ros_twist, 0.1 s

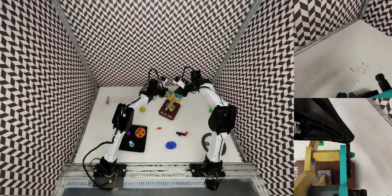R 499 -159 190, 38 60 -71, 85 -52 2, 8. L 543 -90 168, 54 -76 -36, -75 -63 21, 0. Camera -120 56 881, 63 1 -78, 0 -100 -2

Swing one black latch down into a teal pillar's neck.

right_twist: {linear: {x: 0.000, y: 0.000, z: 0.000}, angular: {x: 0.00, y: 0.00, z: 0.00}}
right_gripper: {position: 0.000}
left_twist: {linear: {x: 0.000, y: 0.001, z: 0.010}, angular: {x: 0.00, y: 0.00, z: 0.00}}
left_gripper: {position: 0.000}
